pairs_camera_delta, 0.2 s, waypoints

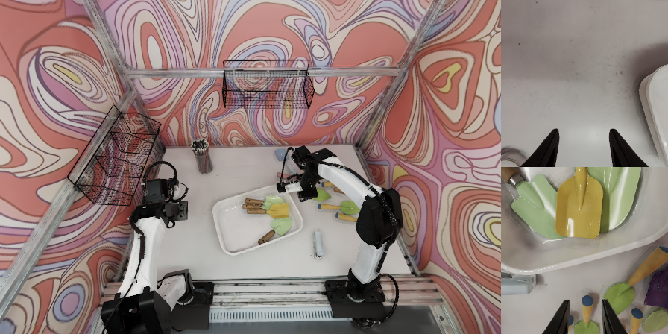R 213 124 872, -4 62 79, -5 -79 62, 32. L -274 167 806, -1 17 98, 100 -5 2, 50. Camera 892, -1 -63 -78

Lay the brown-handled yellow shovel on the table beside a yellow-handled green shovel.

R: position x=-85 y=+8 z=+0 rotation rx=-1.5 ry=+1.3 rz=+4.0 grip=+1 | L: position x=+0 y=+0 z=+0 rotation rx=+0.1 ry=+0.0 rz=+0.0 grip=-1
